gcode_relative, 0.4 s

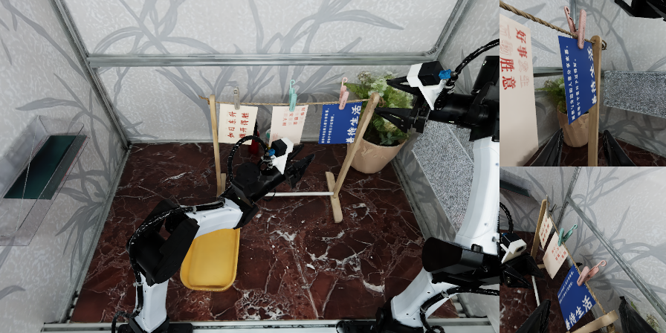R 377 -253 512, 59 78 -20, 77 -47 44, 68. L 391 -105 319, 52 -82 26, -85 -53 1, 40. Camera -123 50 886, 64 0 -77, -1 -100 0

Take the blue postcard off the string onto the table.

T1 G91 G1 X34.5 Y17.2 Z-10.1 A-0.1 B0.0 C2.8 S67.9
T2 G91 G1 X39.0 Y-21.5 Z-7.6 A1.2 B0.6 C-14.5 S39.7
